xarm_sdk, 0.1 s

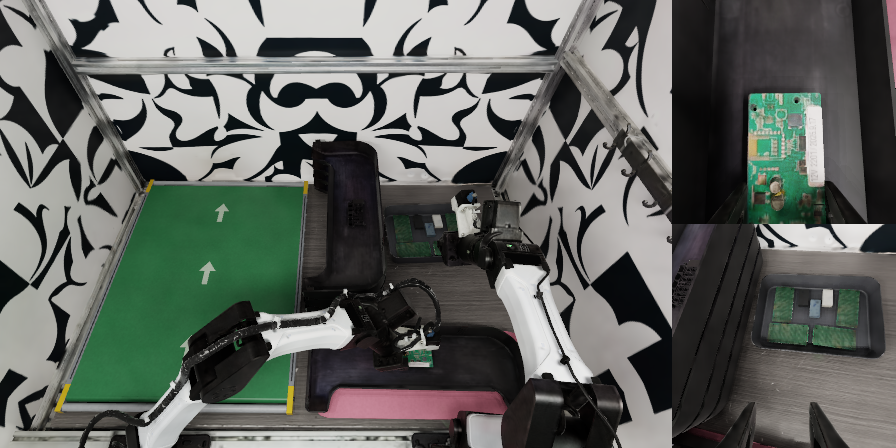R 375 -301 218, 65 17 -74, 15 -98 -9, 36. L 193 -203 30, -3 -51 -86, -100 2 2, 47. Camera -104 -43 911, 61 -1 -79, -1 -100 1
right.set_servo_cartesian([374.6, -301.1, 217.9, -172.8, -41.7, 4.0])
right.set_gripper_position(337)
left.set_servo_cartesian([192.6, -203.4, 29.8, 179.0, -30.9, -90.8])
left.set_gripper_position(439)

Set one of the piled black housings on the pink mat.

right.set_servo_cartesian([374.7, -301.1, 217.9, -172.7, -41.6, 4.0])
right.set_gripper_position(343)
left.set_servo_cartesian([194.4, -207.7, 26.2, 180.2, -31.1, -91.4])
left.set_gripper_position(335)
